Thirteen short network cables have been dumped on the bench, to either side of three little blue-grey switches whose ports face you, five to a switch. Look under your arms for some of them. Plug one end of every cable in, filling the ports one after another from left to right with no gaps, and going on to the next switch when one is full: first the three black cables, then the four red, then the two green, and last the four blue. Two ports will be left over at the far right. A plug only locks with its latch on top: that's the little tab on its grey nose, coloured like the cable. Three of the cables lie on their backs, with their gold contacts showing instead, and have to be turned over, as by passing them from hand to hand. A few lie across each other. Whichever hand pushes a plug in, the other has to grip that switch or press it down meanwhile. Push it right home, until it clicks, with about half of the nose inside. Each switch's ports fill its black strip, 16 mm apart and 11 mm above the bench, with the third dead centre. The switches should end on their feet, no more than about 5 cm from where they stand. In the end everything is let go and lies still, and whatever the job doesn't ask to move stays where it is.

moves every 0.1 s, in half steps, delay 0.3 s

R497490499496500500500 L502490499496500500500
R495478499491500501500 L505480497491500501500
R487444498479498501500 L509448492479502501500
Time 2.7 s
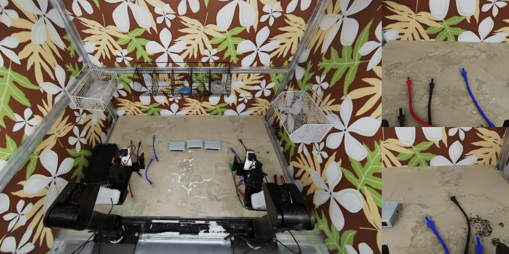C549 R570694359508520598600500492097 L419691365502519598600498498096

R484422500469498502500 L514424492469502500500
R478418494451498504500 L514420485454500502500
R478446483432500503500 L512448474435500504500
R478480471417500505500 L511482463420498506500
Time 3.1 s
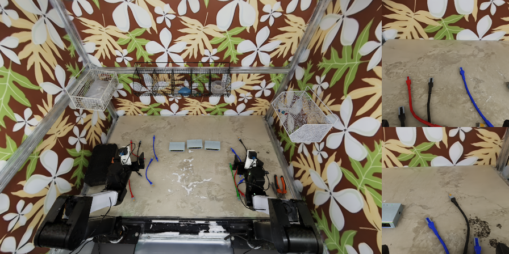C549 R569686358507521597600500493097 L420685364504522597600498497096

R480486463414502505500 L507490454416498508500
R480476456418502503500 L506480448420498506500
R480466456420502503500 L505470446424498506500
R481456453423502504500 L504462444427498506500
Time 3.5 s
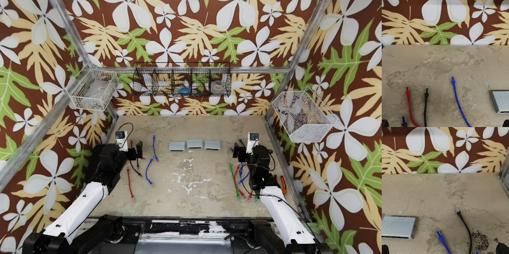C549 R565665361504538593600500496097 L424665365506538592600498495096

R482450450425502503500 L506454440429500505500
R482448446429502503500 L507452438431500506500
R479452442432502503500 L508452435433500505500
R486472441443502502500 L506472436444500503500
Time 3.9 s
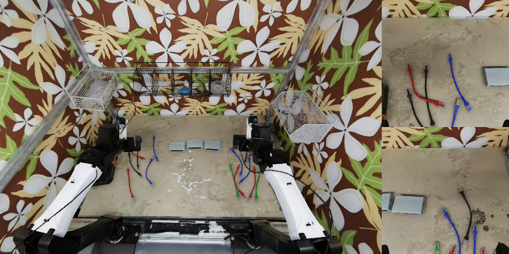C549 R561652361502565576600500497097 L426653363505565576600498495096

R489490443453502503500 L501488439454500504500
R496510446465502500500 L497508444466500502500
R496512458475502501500 L499508459478500502500
R495510473485500502500 L500504472488500500500
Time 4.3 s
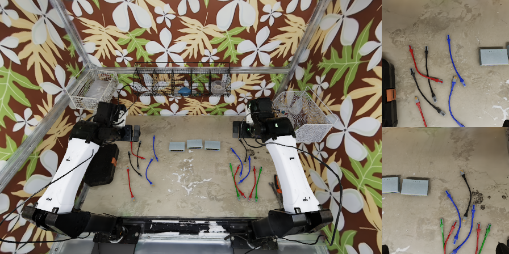C549 R559640360502581559600500497097 L428642360503581558600499495096

R495502484492500502500 L501498483495500499500
R495498491 L502494492
R494496494 L503492493
R493496497 L501492495
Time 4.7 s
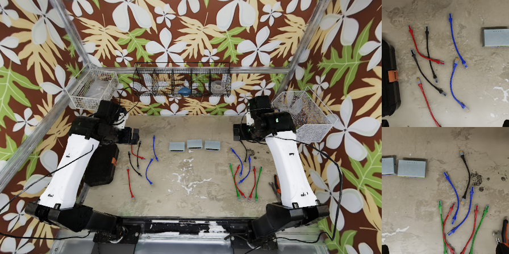C549 R559641354503587549600499496097 L427644355502588548600500495096

R495498499 L501494497
hold
hold
hold
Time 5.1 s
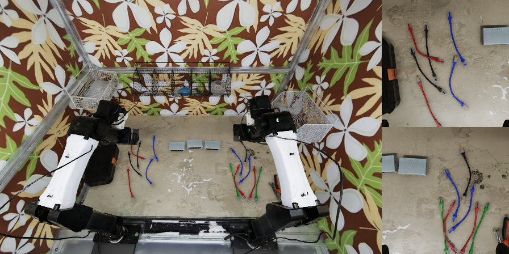C549 R559641354502588548600500496097 L427643354503588548600500495096

hold
R490506506501496502500 L494508506503496501460
R479514512502492503500 L488516507504494500460
R458530523504482507500 L478542518505490501460
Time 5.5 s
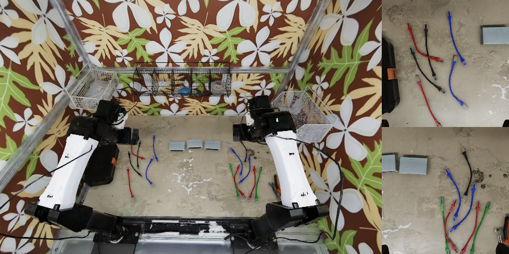C549 R558641353502588547600500496097 L427643354503588548600499495096

R442546532505476509500 L469562523510486501468
R441544533505474509500 L468560528513484502477
R437536538511470510500 L466556537517482501493
R434534542514468512500 L464552545521482504500
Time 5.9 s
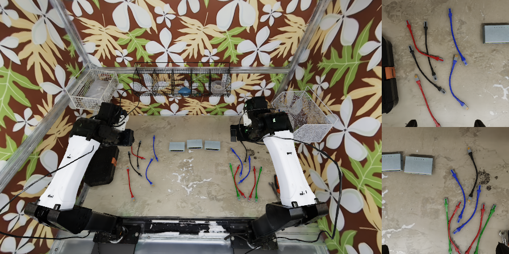C549 R554644355498588547600502500097 L427648354502589546600499496039

R429546545512466512500 L458560546521480504500
R444532536512474509500 L464540538519484505500
R444530538512472509500 L465538539521484504500
R438536540512470509500 L464542540523484503500
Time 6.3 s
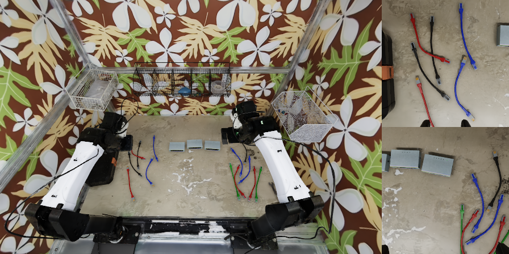C549 R545652359487588546599508513097 L423661357499588547600499504025

R428548543511466510500 L456560540521480504500
R443542534508472509500 L464544533516484504500
R444540536509472511460 L464540538519484505500
R440536536512470512460 L462546541519484505500
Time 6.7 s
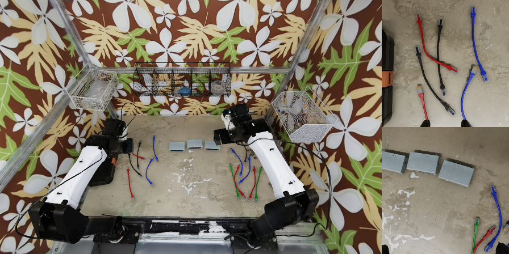C549 R536657363477585547596512526097 L419671360495586550599499510025

R428546539512466512460 L455570541517480506500
R441540530510472508460 L463554532513484506500
R441542530510470508460 L463554536515484505500
R438538533511470510471 L461554540517482506500
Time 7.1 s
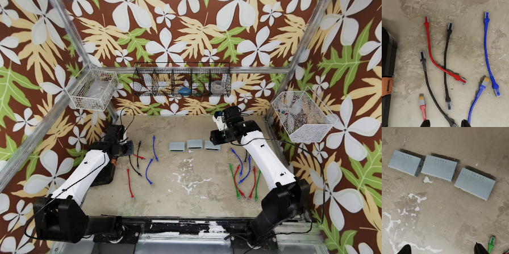C549 R527663368467583545591517537053 L415680364492584554599499517025

R428546536512464512487 L454570539517478506500
R441542526509470511500 L460558531512482504500
R441542526509470511500 L462548530515484505500
R438538528512468512500 L462544534517484506500
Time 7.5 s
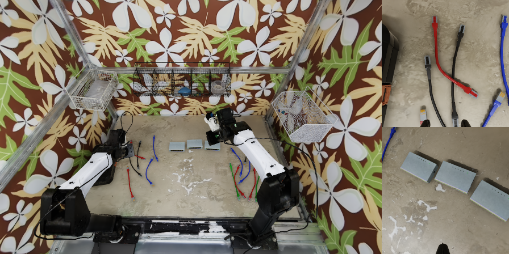C549 R518670372457580542585520549000 L411690367488582556597499523025

R426544533513464513500 L458558532516482507500
R441534526511472510500 L464550522510484505500
R440526529513470513500 L469538518510488505500
R435514536516468516500 L475528517512490504500
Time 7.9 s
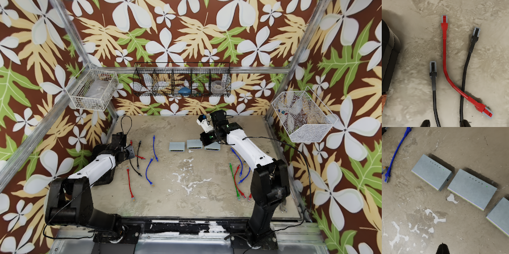C549 R510678376449578536577523559000 L407700371484580558596499529025

R423520543517464518500 L475536513510490505500
R439520530515470514500 L477534504506490506500
R437526524513470513500 L479526501505492504500
R437524526514468515500 L480514502506492506500
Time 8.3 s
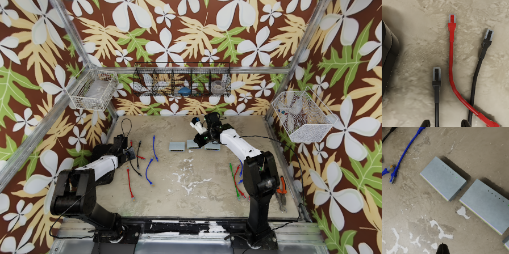C549 R501685380441575530568526569000 L405706373481578559595498532025

R424528536515464517500 L481514500505494504500
R443524525513470513500 L484516496502494503500
R442528521510470513500 L484516493500494504500
R440526520511468514500 L484514493500494504500
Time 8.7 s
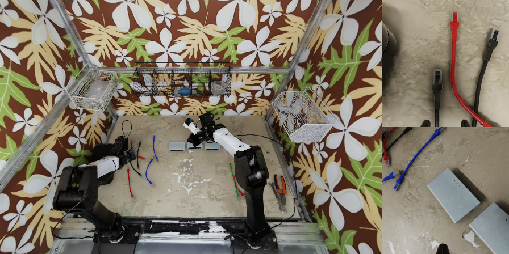C549 R493690384434571525559527576000 L404709374480578560594498534025

R432526527512466516500 L484512493500494504500
R447530513507470512500 L486512492500494504500
R456530505505474509500 L485512490500494504500
R465524500502476508500 L486512492498496504500
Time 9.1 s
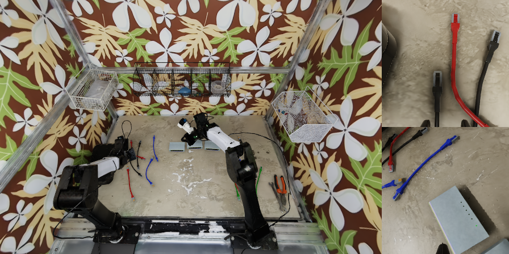C549 R483696390427566518545527585000 L404710375480577561594497534025

R467520503505478509500 L489506497
R472522500502480508500 L494500501
R480522493500484504500
R488522491499488503500 L501496502
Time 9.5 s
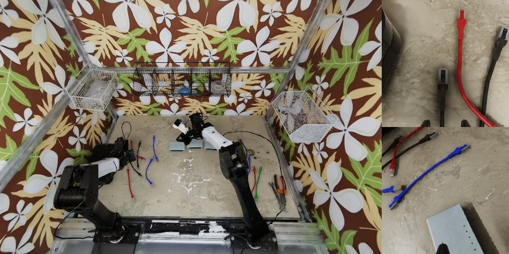C549 R476700393423563513536527589000 L403711374478577560593499536025

R492520491499490503500
R493522492500490504500
R494522494500492504500
R494524494499492503500
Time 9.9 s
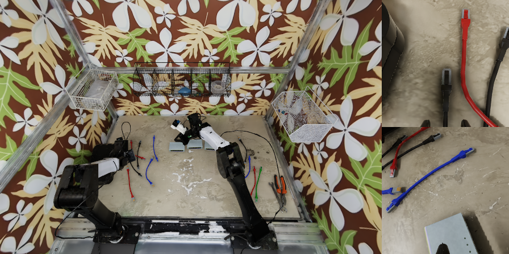C549 R473703394421561509530526592000 L402712374477577559593499537025

R495524496502494503500
R495520496502494503500
R495516496502494503500
R496518493501494502500
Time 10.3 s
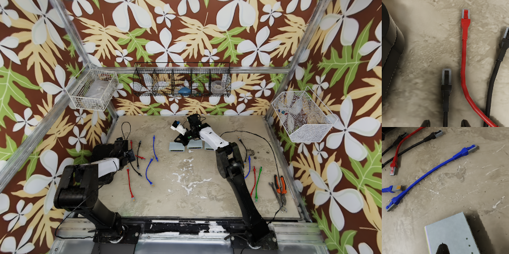C549 R473705394421561507529527592000 L402712374477577559593499537025

R498518492499494503500
R498518492499494503500
R498518492499494503500
R499520494
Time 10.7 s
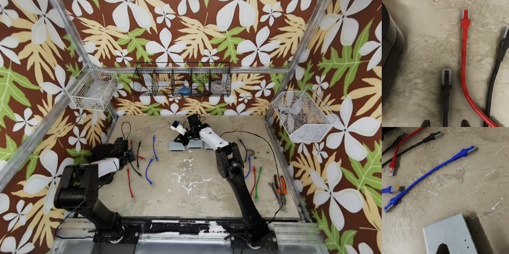C549 R472705394421560508529526592000 L402712374477577559593499537025

R499518494
R500512496
hold
hold
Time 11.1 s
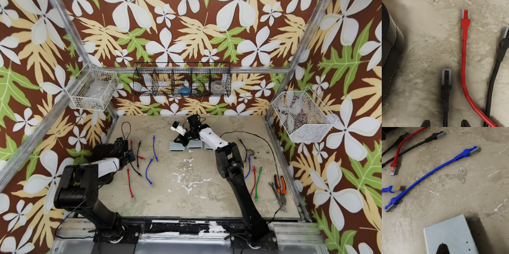C549 R472706394420559507527526592000 L402712374477577559593499537025

R501496502
R501496502
hold
hold
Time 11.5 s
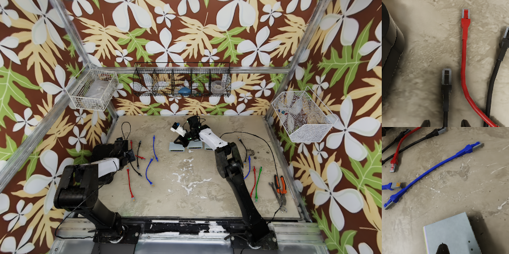C549 R472708393420559505526527593000 L402712374477577559593500536025

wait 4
L501502502
L502504503502504499500
L500516507
L500526512502506499500
L499528510
L498538508
L499538505
L499538505
L498538504
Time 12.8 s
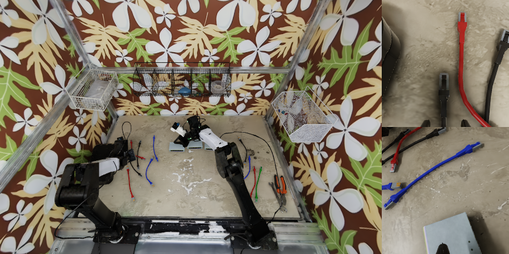C549 R472708393420559505526527593000 L402713375478576561594499534025

L497534502
L497534502
L497534502
L499532498
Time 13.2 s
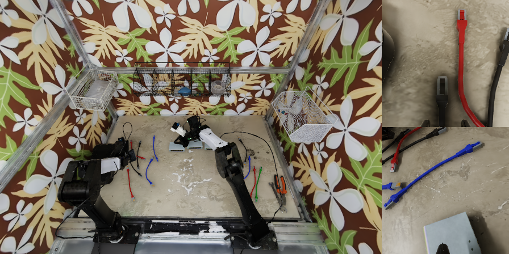C549 R472708393420559505526527593000 L402715377479576561594499534025

L498526497
L500522496
L500522496
L499522494
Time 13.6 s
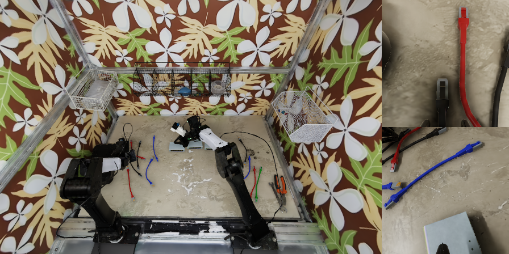C549 R472708393420559505526527593000 L401717377479576561594499534025

L499524494
L500522493
L502516492
L500510493
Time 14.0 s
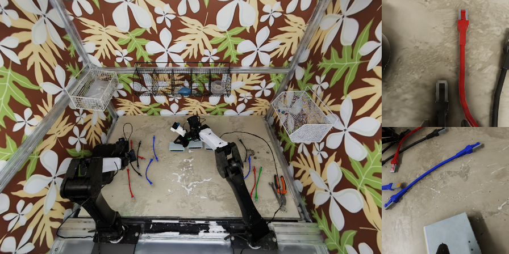C549 R472707393420559505526527593000 L401718378479576562594499534025

L501504497
hold
hold
L499502498500500500474
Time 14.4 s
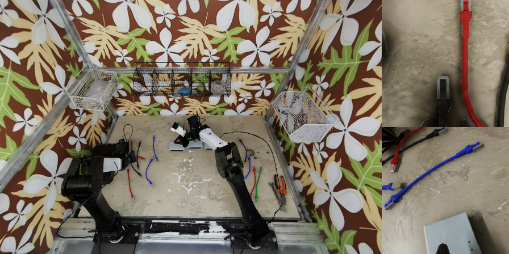C549 R472707393420559505526527593000 L401720377479577561594499534025

L499502498500500500474
L499500498500500500491
L499500498498500501495
L499500498498500501495
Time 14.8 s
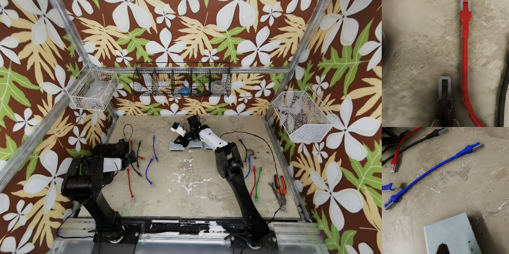C549 R472707393420559505526527593000 L401720377479577561594499534008

L499500498498500501495
L499492498
L499482498
R500502500 L499454498
R500506500 L499424498
R500506500 L499412503
R500510500 L506398506
R501514502 L512400500503500501495
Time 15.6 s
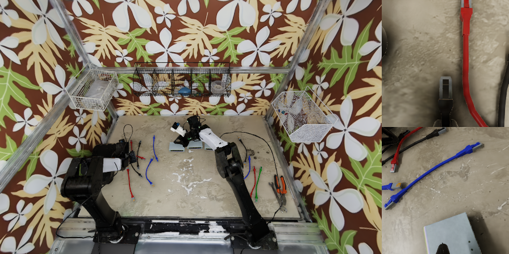C549 R472707393420559505526527593000 L401719376479578559594500533005

R501518502 L516400492
R501518502 L513422495
R502520499 L527424491502502499495
R502524499 L539426484500502500495
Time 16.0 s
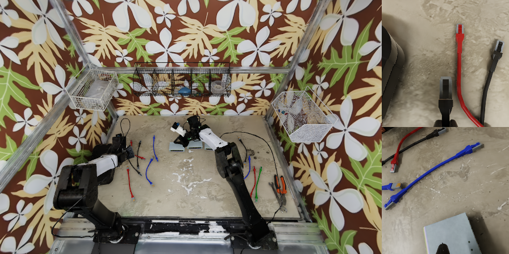C549 R472707393420559506526527593000 L401708377479577561594499533005

R502528499 L551414481502504499495
R502528496 L539416488
R502532496 L545424485507500500495
R502536496 L552440478503500501495
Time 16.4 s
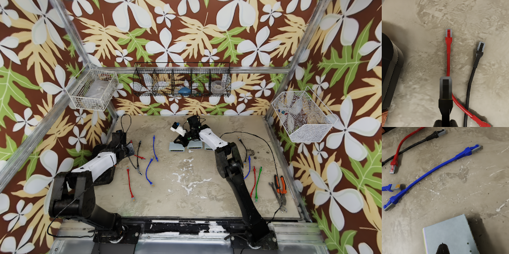C549 R471707394419559506526526593000 L406697375482578560596500529005

R504540495 L571442474503504501495
R503540493 L556442480
R503542493 L553448480507498500495
R505546492 L558458479507498500495
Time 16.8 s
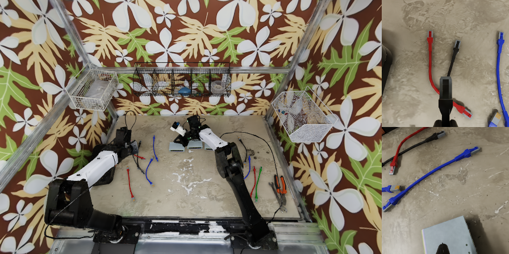C549 R471707394419558507526525593000 L416690373485578561597500524005

R504546491495500496500 L572464476509502499495
R504546491495498496500 L555464483509500499495
R505544492495500496500 L551464484511498498495
R505540492 L555464483511498498495
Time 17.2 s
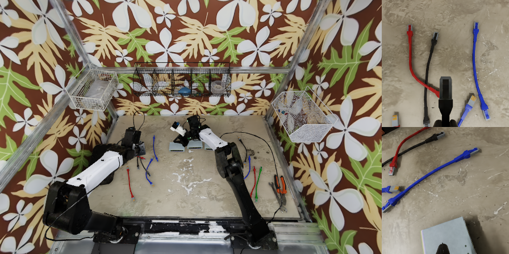C549 R471707394419558507526525593000 L427687370488578561598500518005

R503540493 L569464479511500498495
R505538492 L556466485511500498495
R504532495 L554466489511498498495
R503522498 L556470488509496499495
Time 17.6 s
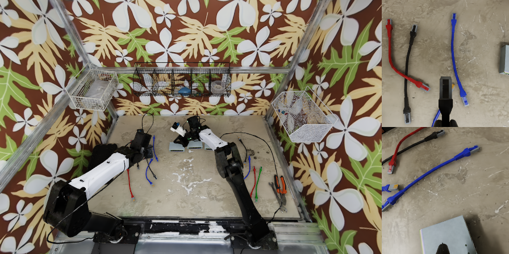C549 R471708394419558507526525593000 L438687366492578562599500513005

R502512499 L571472486509498499495
L558476488507498500495
L552488490507498500495
L555494490507500500495
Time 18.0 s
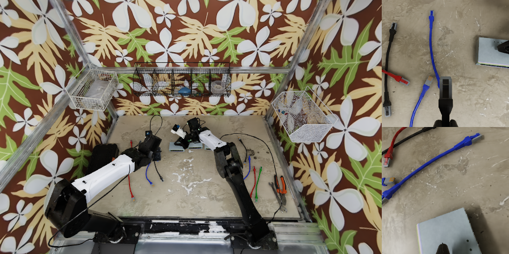C549 R472712393420559506527527593000 L450685363495577564600500508005

L560498492507502500495
L558518500508504498495
L545534513511504496495
L531532516511502496495
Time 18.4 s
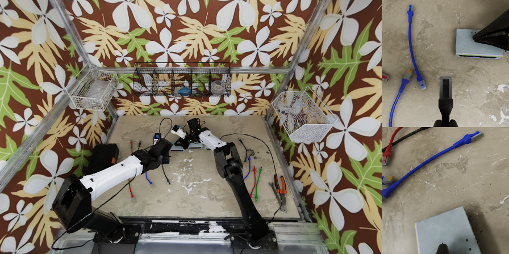C549 R472713393420560506527527593000 L460687359498577564600501503005

L516550519511500498495
L512556523511500498495
L508556525511500498495
L507560531510500497495
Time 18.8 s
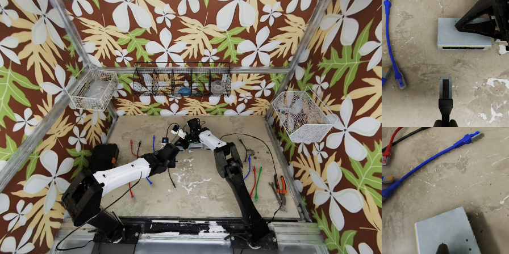C549 R472713393420560506526526593000 L466694359500577564600500499005

L508556537510500497495
L506552538509500495495
L509542539506500494495
L511528538506500494495
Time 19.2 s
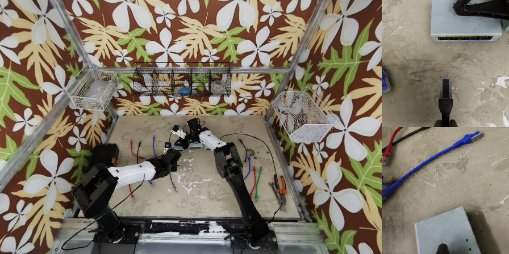C549 R472713393420560506526526593000 L467707361500577564600502498005

L514518538504500495495
L514506531504502495495
L516492535503502493495
L516484535503502493495
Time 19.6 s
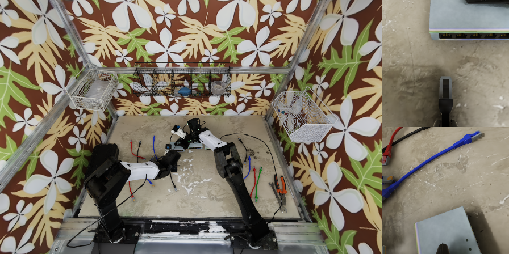C549 R472713393420560506526527593000 L466717365500577563600502499005

L515484533
L513488525
L509490518
L507490515
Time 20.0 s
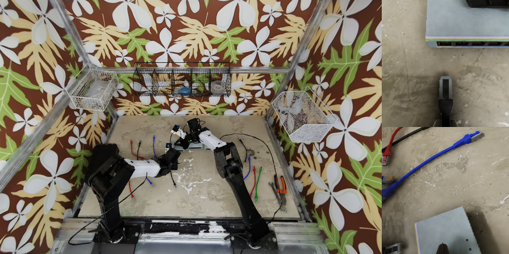C549 R472713393420560506526527593000 L467719368501578563600500498005

L507490515
L507488515
L507490515
L505490516
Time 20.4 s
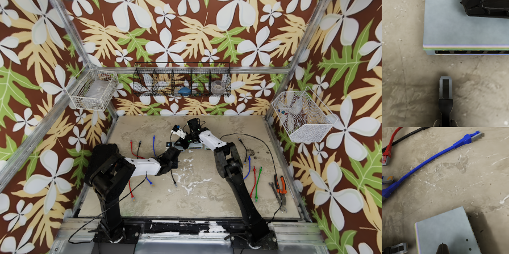C549 R472713393420560506526527593000 L467719370501578563600500498005

L505490516
L507488515
L507488515
L508486516
